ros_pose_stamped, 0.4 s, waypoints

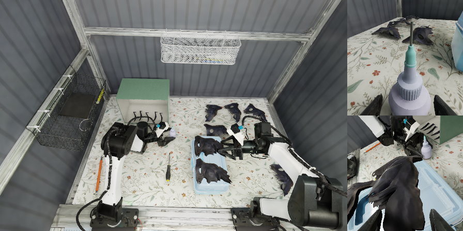R 263 -178 169, 24 87 -43, 87 -39 -31, 58. L 422 62 34, 33 -92 -20, -94 -33 -1, 61. Camera -114 58 877, 62 -1 -78, -1 -100 1
right_pose: {position: {x: 0.2626, y: -0.1780, z: 0.1694}, orientation: {x: -0.749, y: -0.390, z: -0.362, w: 0.394}}
right_gripper: {position: 0.0578}
left_pose: {position: {x: 0.4217, y: 0.0615, z: 0.0335}, orientation: {x: 0.631, y: -0.452, z: 0.518, w: 0.360}}
left_gripper: {position: 0.0611}

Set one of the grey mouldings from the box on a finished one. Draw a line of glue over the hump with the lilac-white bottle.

right_pose: {position: {x: 0.2623, y: -0.1776, z: 0.1690}, orientation: {x: -0.750, y: -0.392, z: -0.365, w: 0.389}}
right_gripper: {position: 0.0447}
left_pose: {position: {x: 0.4220, y: 0.0612, z: 0.0320}, orientation: {x: 0.636, y: -0.448, z: 0.515, w: 0.360}}
left_gripper: {position: 0.0480}
